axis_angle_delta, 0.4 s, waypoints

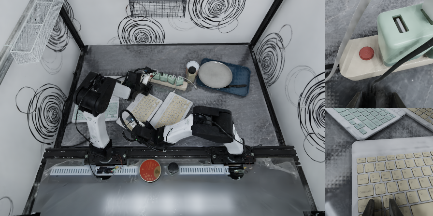R 148 169 20, 56 56 -61, 74 -67 7, 21. L 415 113 14, 63 -40 -66, -53 -85 1, 36. Camera -168 28 854, 45 0 -89, -1 -100 -1

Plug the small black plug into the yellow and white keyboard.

right position: -0.4 1.0 2.9; rotation: 1.00 -0.07 0.02 5.4; gripper: 2.2
left position: -2.9 1.8 4.0; rotation: -0.45 0.73 -0.52 4.5; gripper: 3.7
